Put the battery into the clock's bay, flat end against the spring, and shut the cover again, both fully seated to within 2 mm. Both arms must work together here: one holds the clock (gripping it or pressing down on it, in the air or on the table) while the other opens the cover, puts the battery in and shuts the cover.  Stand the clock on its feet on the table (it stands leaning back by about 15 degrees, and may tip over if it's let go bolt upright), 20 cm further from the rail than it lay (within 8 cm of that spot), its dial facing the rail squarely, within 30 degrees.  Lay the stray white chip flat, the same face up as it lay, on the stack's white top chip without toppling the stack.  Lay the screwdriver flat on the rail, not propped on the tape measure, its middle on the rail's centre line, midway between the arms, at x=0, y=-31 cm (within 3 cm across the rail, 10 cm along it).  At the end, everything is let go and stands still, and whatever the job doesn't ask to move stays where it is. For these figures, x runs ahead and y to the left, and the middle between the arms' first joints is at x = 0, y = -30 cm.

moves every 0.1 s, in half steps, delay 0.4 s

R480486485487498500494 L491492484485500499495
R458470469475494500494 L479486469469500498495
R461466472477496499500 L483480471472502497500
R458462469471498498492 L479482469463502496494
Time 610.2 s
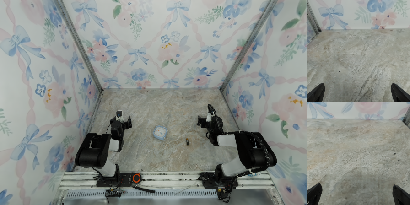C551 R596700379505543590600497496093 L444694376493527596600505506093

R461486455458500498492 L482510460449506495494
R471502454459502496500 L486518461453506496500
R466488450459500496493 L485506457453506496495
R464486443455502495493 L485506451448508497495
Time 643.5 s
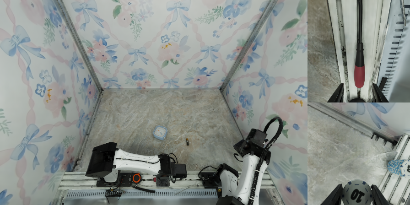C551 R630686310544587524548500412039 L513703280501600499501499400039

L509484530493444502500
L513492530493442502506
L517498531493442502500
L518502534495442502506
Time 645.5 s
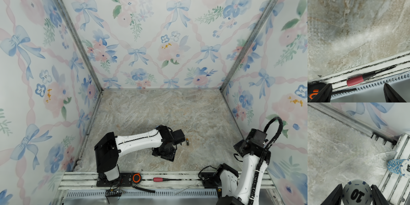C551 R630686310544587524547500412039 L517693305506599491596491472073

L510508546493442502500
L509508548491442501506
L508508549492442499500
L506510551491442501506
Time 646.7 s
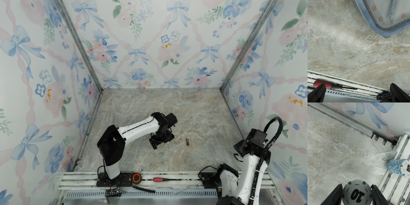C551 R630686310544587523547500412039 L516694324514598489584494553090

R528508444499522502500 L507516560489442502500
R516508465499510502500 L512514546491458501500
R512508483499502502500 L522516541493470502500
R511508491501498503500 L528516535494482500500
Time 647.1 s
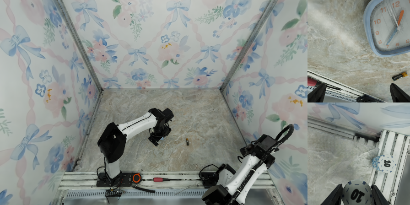C551 R637685300549586513526500403039 L514694331517598490566496575090

R511508491502500501500 L532518536496486501500
R514508490502502501500 L526520530495490502500
R512508496502500501500 L521520526495490502500
R511510498 L517518523495492502500
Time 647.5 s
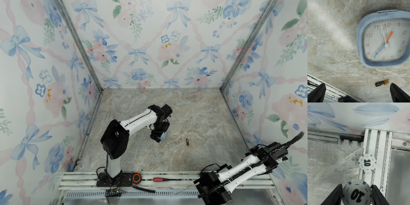C551 R639685292549587507515499401039 L516695338520598491551497586090

R509510499501498503500 L514518520495492502500
R509510499501498503500 L512518519494494504500
R510510497499500502500 L512518519494494504500
R509508499 L511518518494494504500
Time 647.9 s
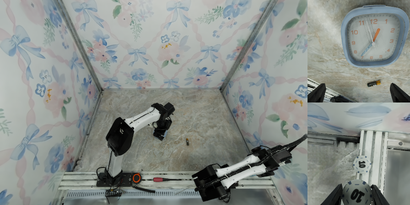C551 R641685289550586505510500401039 L520696342521597491548498588090

R508508501 L504518512494494504500
R508508503 L500516506494494504500
R505508504 L498514506494496504500
R505508504 L498514506494496504500
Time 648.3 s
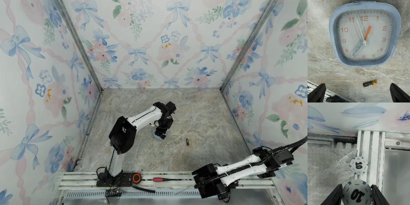C551 R641685288550587504509499400039 L522697345521597492547497588090

R505508504 L498514506494496504500
R503508503 L498516506494496504500
R501506503 L499514504494496504500
R501504503 L498510499
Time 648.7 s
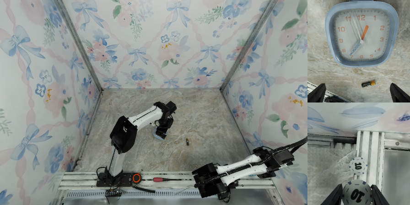C551 R642685288550587503508499400039 L523697345521597492546497589090

hold
hold
hold
hold
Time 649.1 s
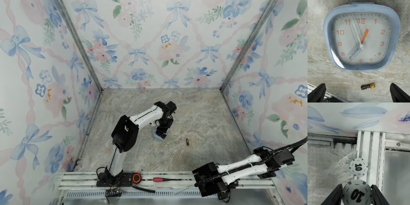C551 R642686288549587504510499400039 L523699346520598490545500589090

R506510500 L510520501
R513518500 L520540503
R519526500 L525554502
R525526502 L522562499
R528522503 L519560494
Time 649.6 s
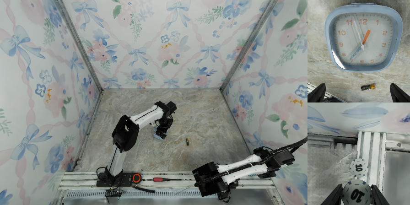C551 R643686288549587504510499400039 L523699346519598489544501590090

R530520504 L518558491
R531520502 L515542493
R531520502502500494500 L510528495
R525510502502500494500 L496516501
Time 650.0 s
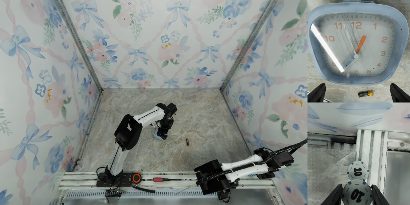C551 R645691288547588503509499400039 L524706347519598489543502590090

R518500504502500494500 L484512505
R511498504502500494500 L475512504
R506502502 L475508506
R502506501 L476504509
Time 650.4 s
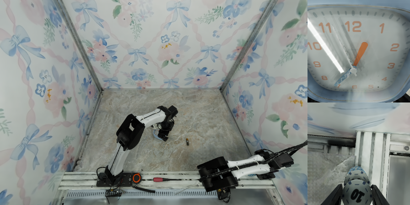C551 R648696288547588503509499400039 L526710347520597489543501590090

R502504501 L484500505503504497500
R502502501 L487498502505506498500
R504502501 L487496502505506498500
R502506501 L485492506506506496500
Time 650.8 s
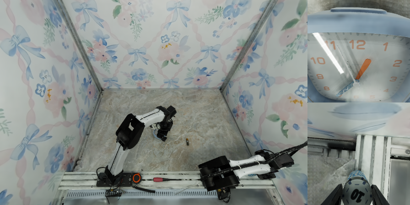C551 R650697289548587504509499400039 L523712348519598489542503591090

R502506501 L483490507506506496500
L485488506505504498500
L490488503507504498500
L493488502507506498500
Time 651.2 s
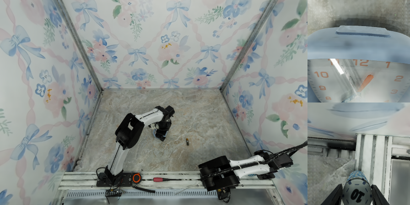C551 R650698289549587504509499400039 L521713348518598488542503591091

L494488500507506498500
L494488500507506498500
L494488500507504498500
L496488501505504498500
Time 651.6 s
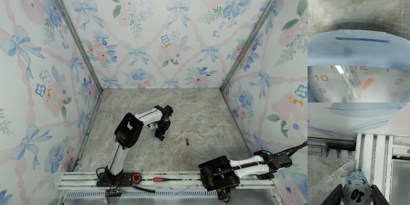C551 R650698289549587504509499400039 L520714349519597488541503591091

L499490504
L499494504
hold
hold
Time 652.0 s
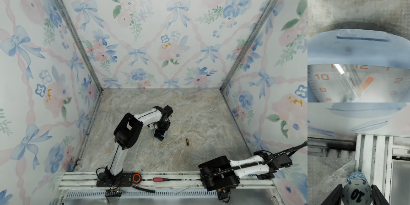C551 R650698289549587504509499400039 L520713348520597488543502590091

hold
hold
hold
R500500500500500500514 L499500502500500500460
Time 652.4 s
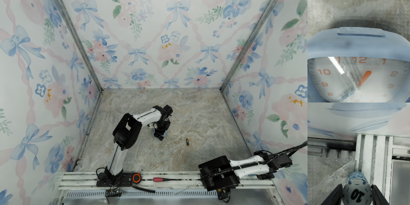C551 R650698289549587504509499400039 L520712349520597489544501590091

R500500500500500500514 L501500503500500500460
R500500500500500500509 L502500501500500500460
L503500499500500500460
L503500499500500500460
hold
R497470503 L498480495
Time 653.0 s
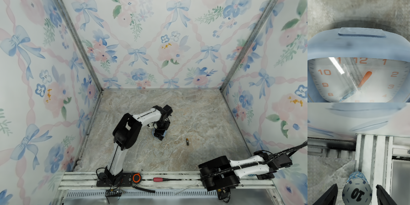C551 R650698289549587504509499400051 L519712349520597489544501590090

R491440508 L491462490
R478422522 L487450487
R465418534 L488444485503502499490
R447430537 L488448485
R455458514497508508500 L491464489
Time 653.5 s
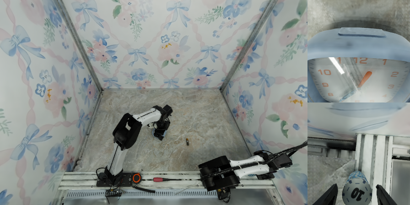C551 R650697289548587504509499400051 L519712349520597489544501590090

R458464513498504506500 L489468488504504499490
R459466522496496505500 L489466488508508496490
R458460536497486501500 L489464488510508495490
R464458543503478499493 L490462486513510494490
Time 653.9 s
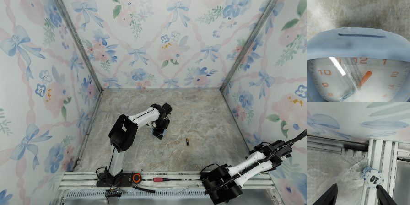C551 R646685297551586510516502401051 L518704347521597491544499590090

R469468540503474499493 L491464489515512494490
R469476542503466499491 L490468486516512495490
R467476548505458498495 L493468489520512492490
R464474549506454496493 L492470491520512492490
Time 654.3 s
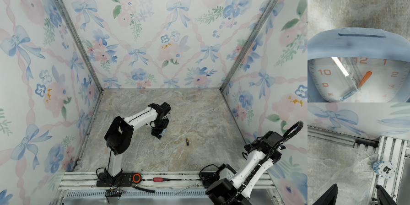C551 R640680304548586515525503403050 L516699346523597494546494589090

R463470553508452494495 L496470492520514490490
R460466554509448492493 L498470493522514491490
R462464555511448493495 L499472491522516491490
R458462553511448491493 L500472494522516491490
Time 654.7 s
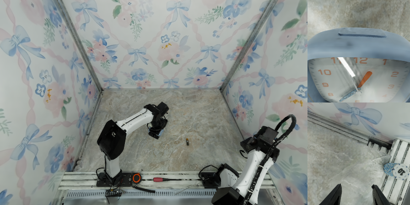C551 R635678311545586525542505409040 L513694344525597500549487586090

R456460555514448490495 L500472494522514491490
R453460551514446490493 L499474496524514491490
R451458549514448490495 L500474494524514491490
R450458546517448489493 L499474496524514491490
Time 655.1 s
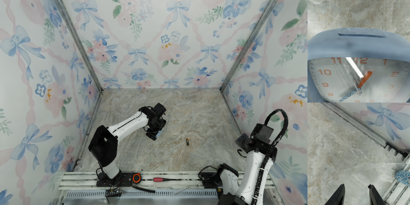C551 R628676318537585538563507423031 L510690341529595508553477581090

R446456545517446489495 L499474496525514489490
R444456540518446489493 L499474497527514490490
R442456539518446489495 L501474498527514490490
R439454536518446489493 L503474499527514490490
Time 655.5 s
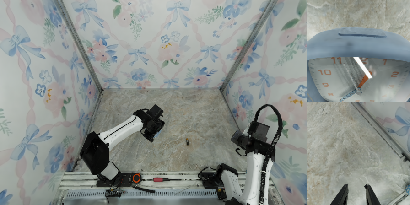C551 R621673325528582550582508443023 L508686339533593515557468576090

R436452533520448490495 L503474499527512490490
R435450528520448490500 L501476498527512490490
R435450524522448491500 L502476501529512491490
R438450521522450491500 L503476503529512491490
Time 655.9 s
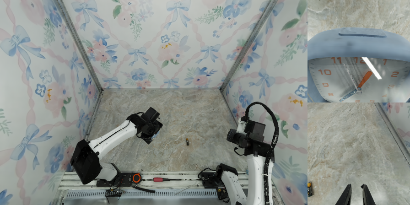C551 R612670330515578560594508467014 L505683337537590522559459569090

R444454517520456492500 L507478504526512492490
R451456513519462494500 L508480507524510491490
R469462510516474495500 L511484510517508493490
R474464508515478494500 L513484511515506493490
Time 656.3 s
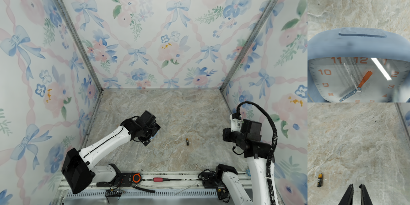C551 R602667333501574567600506492010 L502680334541586529561450562090

R474466508514480496500 L513484511515506493490
R472464507514480496500 L511484510515506493490
R475466506514482496500 L511484510515506493490
R477464505514482496500 L513484511515504493490
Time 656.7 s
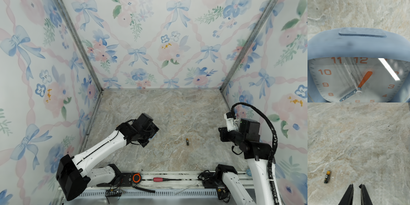C551 R596664335491571570599504509010 L501679333544583533562445556090

R477464505516482497500 L513484511515504493490
R479466505513484498500 L511486510515504494490
R484468505513486498500 L515484512515504494490
R488472504511490498500 L517486512513504494490
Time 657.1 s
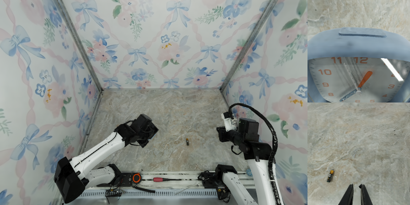C551 R593663335486570570598502517010 L500678332545582535562443553090

R492472506511494499500 L516488514510504495490
R494474506509494499500 L516488514510504495490
R494474504509496499500 L516488514508504494490
R494474504509496499500 L515490512508502494490
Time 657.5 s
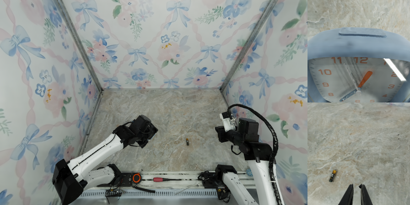C551 R591662335482568571597501523010 L500678332546581537562441552090

R496478505507496498500 L512492508506502496490
R499488504 L507496504
R499494502
hold
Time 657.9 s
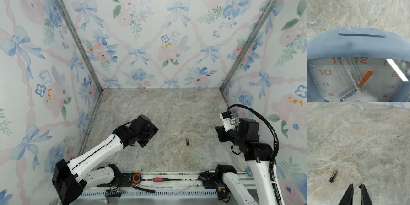C551 R590661335481567572597501524010 L501677333547579539562439549090

L500504500
L500504500
L498504499
L498504499
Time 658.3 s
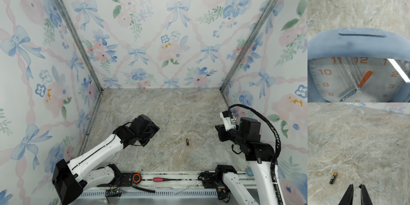C551 R590659336481565573597499526010 L502676334549577540561437547090

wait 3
R482496502499502515500 L517492500507512492490
R464490507498502529500 L531480502516522484490
R451484508497502539500 L544468502523532476490
R446482509495506545500 L550452502531538471490
R445480506494506549500 L548436502537538466490
R446476505493506551500 L546428501541540466490
R446476503489508551500 L545424499544540464490
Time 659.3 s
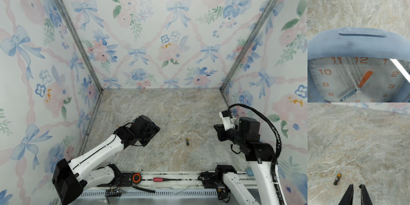C551 R587658336476564573596505527010 L504677333552576539563435542090

R445478500487506550500 L544422496546540465490
R444478498483504549500 L539420490547538468490
R446478496483504549500 L536418487549538468490
R445476494481504549500 L530414485552538467490
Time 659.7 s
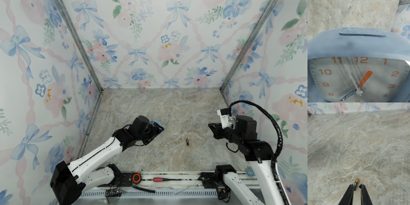C551 R578655336463559572593526527010 L509673333567563538560423522090

R446474492479502548500 L525414483553536468490
R446476490477502547500 L522414478555536470490
R447476488476502545500 L520412473557536469490
R448476484474500544500 L514412471559534470490
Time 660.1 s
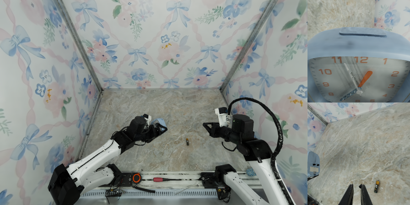C551 R569652336449554567584548525010 L514667332580548535552415498090

R449476482472498543500 L511416468560534472490
R451476481469498540500 L506416464560532472490
R450478479469496540500 L505416461562532473490
R452476475468496538500 L500420458562530473490
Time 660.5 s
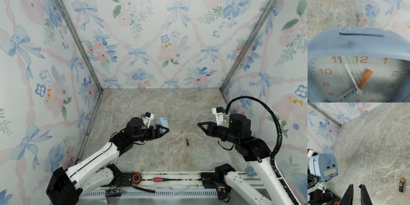C551 R560649333437549561571567521010 L517661330590532531540413473090

R454474474468496538500 L497424454564530473490
R455474472466496537500 L493426451566528474490
R457476472465494534500 L490430450566528474490
R457476471464494532500 L487432447565526476490
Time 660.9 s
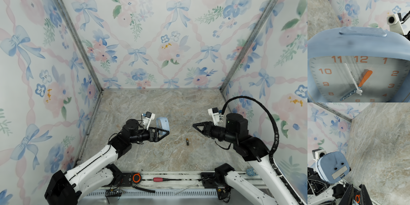C551 R553646330426544551557581513010 L517654326596517524527419448090

R458478469462494531500 L485436446567526477490
R459478465461492529500 L482440443567524477490
R462476464461492529500 L480446440567524478490
R457478464459490526500 L484456454550518483490
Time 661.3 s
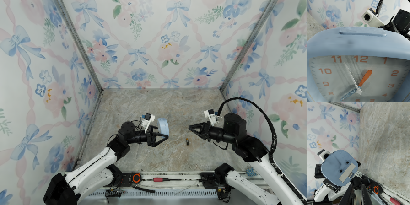C551 R545642325417538541542591502010 L517649321599503514513433427090

R454480463458490524500 L488464468536512487490
R447488471466492518500 L492472480522506491490
R450494481474498514500 L494480487515504493490
R456498493482502511500 L493482489510502495490
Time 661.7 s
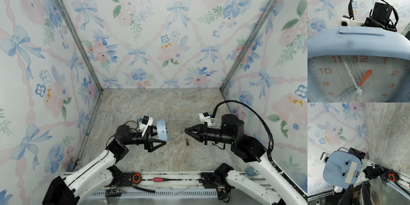C551 R539639318410533529530594487010 L515644314600493503499453411090

R475502506487508506500 L495484490510502495490
R478510514492510504500 L494486492508502496490
R480514514496510501500 L497490497
R479516512497508501500 L498496499
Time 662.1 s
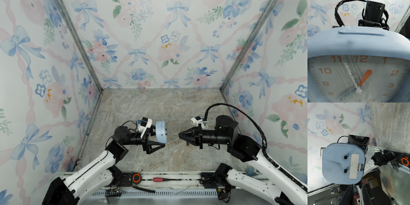C551 R530637312405529516524594474010 L514642312599490499495462408090

R481520512496508499500
R483520513498508499500
R483518511498508499500
R483518511498508499500
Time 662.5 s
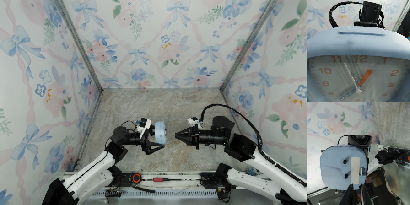C551 R526636311405527515522593471010 L514640311599488498494466406090

R488518511498508499500
R494518511498508499500
R499518510499508497500
R501514509499506497500
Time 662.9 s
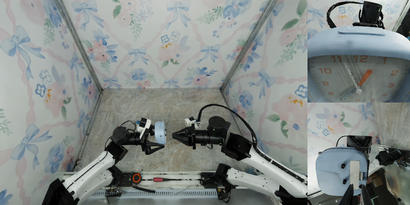C551 R523636312405527515522593471010 L514640311599488498493466406090

R502514507498506499500
R502512507
R502512505
R503506503
